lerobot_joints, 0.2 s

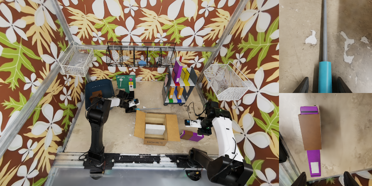R joints -16 62 57 -79 0 -95, 164 -351 146, 7 -3 -100, 98 -19 7, 52. L joints -15 122 72 -17 45 60, 395 78 13, 8 -75 -66, -100 -10 0, 40. Camera -130 44 880, 63 0 -77, 1 -100 1
{"right_j1.pos": -16.1, "right_j2.pos": 62.2, "right_j3.pos": 56.7, "right_j4.pos": -79.2, "right_j5.pos": 0.2, "right_j6.pos": -94.7, "right_grip.pos": 56, "left_j1.pos": -14.6, "left_j2.pos": 121.6, "left_j3.pos": 72.5, "left_j4.pos": -17.2, "left_j5.pos": 44.9, "left_j6.pos": 59.8, "left_grip.pos": 43}

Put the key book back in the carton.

{"right_j1.pos": -16.2, "right_j2.pos": 62.6, "right_j3.pos": 55.8, "right_j4.pos": -82.4, "right_j5.pos": -1.6, "right_j6.pos": -95.4, "right_grip.pos": 58, "left_j1.pos": -14.6, "left_j2.pos": 121.6, "left_j3.pos": 72.5, "left_j4.pos": -17.2, "left_j5.pos": 44.9, "left_j6.pos": 59.8, "left_grip.pos": 42}
